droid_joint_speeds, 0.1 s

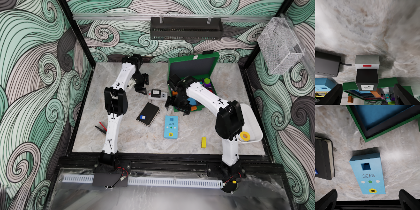R joints 38 116 102 -73 -9 54, 297 -36 113, -6 14 -99, -27 -95 -12, 92. L joints -11 146 142 -84 22 -96, 473 148 80, -4 -37 -93, 100 -10 -1, 74. Camera -159 45 956, 50 3 -86, 3 -100 -1

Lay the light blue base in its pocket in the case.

[0.29, 0.09, -0.01, -0.02, 0.07, -0.12, 0.00, 0.00, 0.00, 0.00, 0.00, 0.00, 0.00, 0.19]
